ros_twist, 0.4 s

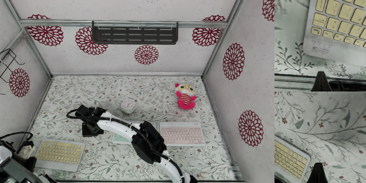R 265 172 64, 12 34 -93, 23 -92 -31, 0. L 86 433 33, -1 -2 -100, 14 -99 2, 0. Camera -112 -71 881, 63 -1 -77, 0 -100 1

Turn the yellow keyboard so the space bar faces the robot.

right_twist: {linear: {x: -0.011, y: 0.070, z: -0.068}, angular: {x: 0.08, y: -0.01, z: 0.07}}
right_gripper: {position: 0.000}
left_twist: {linear: {x: 0.001, y: 0.000, z: 0.001}, angular: {x: 0.00, y: 0.00, z: 0.00}}
left_gripper: {position: 0.000}
